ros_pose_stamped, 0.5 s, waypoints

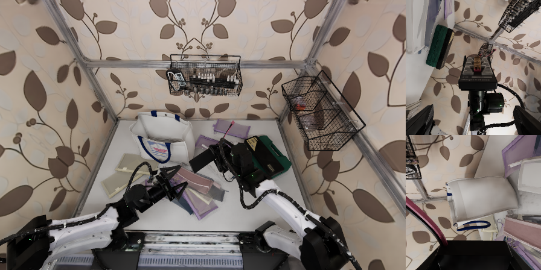R 316 -94 235, 71 59 -38, -30 -24 -92, 64. L 203 39 230, 63 -77 -2, 31 22 93, 93. Camera -122 -57 896, 63 1 -78, 1 -100 -1
right_pose: {position: {x: 0.3161, y: -0.0943, z: 0.2350}, orientation: {x: -0.752, y: 0.355, z: -0.233, w: 0.504}}
right_gripper: {position: 0.0641}
left_pose: {position: {x: 0.2027, y: 0.0391, z: 0.2296}, orientation: {x: 0.615, y: 0.365, z: 0.105, w: 0.690}}
left_gripper: {position: 0.0932}

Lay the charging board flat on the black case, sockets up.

right_pose: {position: {x: 0.3167, y: -0.0956, z: 0.2339}, orientation: {x: -0.752, y: 0.358, z: -0.235, w: 0.501}}
right_gripper: {position: 0.0451}
left_pose: {position: {x: 0.2473, y: -0.0128, z: 0.2344}, orientation: {x: 0.611, y: 0.365, z: 0.106, w: 0.694}}
left_gripper: {position: 0.0933}
